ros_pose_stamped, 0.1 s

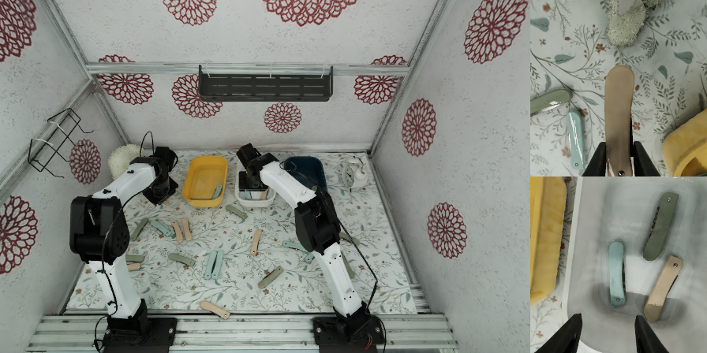R 469 -4 98, 37 20 -91, 11 -98 -17, 49. L 419 319 94, 21 27 -94, 79 -62 0, 23. Camera -125 -53 879, 64 -1 -77, -1 -100 1
right_pose: {position: {x: 0.4690, y: -0.0043, z: 0.0976}, orientation: {x: -0.976, y: -0.037, z: -0.192, w: 0.093}}
right_gripper: {position: 0.0491}
left_pose: {position: {x: 0.4188, y: 0.3192, z: 0.0942}, orientation: {x: -0.886, y: -0.431, z: -0.153, w: 0.076}}
left_gripper: {position: 0.0227}

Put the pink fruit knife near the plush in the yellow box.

right_pose: {position: {x: 0.4207, y: -0.0125, z: 0.1153}, orientation: {x: -0.979, y: 0.010, z: -0.192, w: 0.065}}
right_gripper: {position: 0.0499}
left_pose: {position: {x: 0.4421, y: 0.2873, z: 0.1279}, orientation: {x: -0.932, y: -0.320, z: -0.162, w: 0.052}}
left_gripper: {position: 0.0000}
